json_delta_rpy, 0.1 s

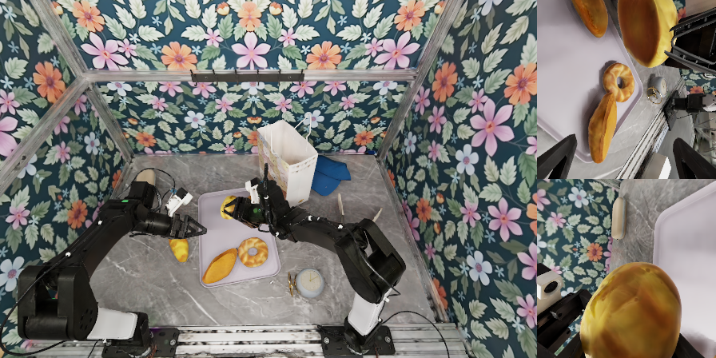R 337 62 164, 31 85 -42, 15 -48 -86, 62. L 267 160 171, 10 -81 -57, -37 -57 74, 88. Camera -124 -52 893, 63 -1 -77, -1 -100 0

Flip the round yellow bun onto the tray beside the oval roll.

{"right": {"position": {"x": 6.8, "y": 2.7, "z": -5.7}, "rotation": {"roll": -3.6, "pitch": 0.6, "yaw": -1.2}, "grip": 0.59}, "left": {"position": {"x": -5.9, "y": 1.2, "z": -3.0}, "rotation": {"roll": 4.0, "pitch": -0.6, "yaw": -0.2}}}
